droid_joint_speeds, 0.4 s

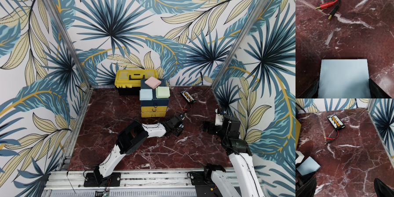R joints -7 41 41 -38 0 0, 256 -337 197, 77 -10 -63, -13 -99 0, 94. L joints -58 131 88 -4 -10 -8, 327 -169 14, 48 -48 -74, -71 -70 0, 75. Camera -101 67 882, 62 -3 -78, -2 -100 2

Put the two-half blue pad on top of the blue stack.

[0.00, 0.01, 0.01, 0.00, 0.01, 0.01, 0.00, 0.00, -0.02, 0.01, -0.03, 0.00, 0.00, 0.29]
